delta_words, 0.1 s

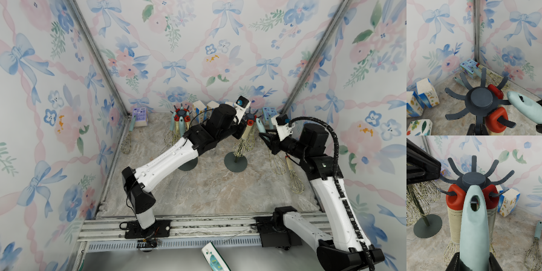R 267 546 425, -57 34 75, 79 -1 61, 24. L 173 501 461, 67 31 68, 71 -1 -70, 6. Camera 913, 2 80 60, 100 -3 0

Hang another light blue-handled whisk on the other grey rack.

R left 2 near 2 ccw 1 close 24 L close 6
